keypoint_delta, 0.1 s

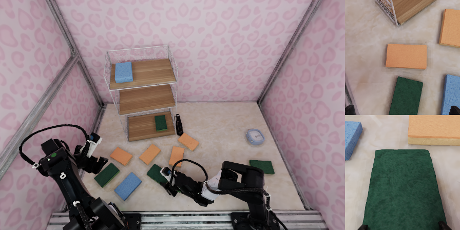R -45 882 306, -71 52 48, 56 0 83, 58. L -339 694 341, 23 78 58, 89 7 -44, 89. Camera 894, -1 77 64, 100 1 0

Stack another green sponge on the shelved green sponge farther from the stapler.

R500482500522499535478499468 L489528489523496470526512495
